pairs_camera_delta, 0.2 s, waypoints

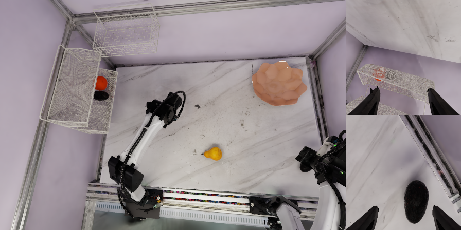R 586 179 778, 39 -5 92, 82 49 -32, 75. L -122 -3 865, -54 -5 84, -13 99 -2, 63. Camera 977, -16 -28 -95

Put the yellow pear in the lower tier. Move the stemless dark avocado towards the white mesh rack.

R: position x=+3 y=+34 z=-6 rotation rx=-9.1 ry=-0.9 rz=+2.8 grip=+1 | L: position x=+74 y=+52 z=-6 rotation rx=-1.5 ry=+12.0 rz=-6.9 grip=-1
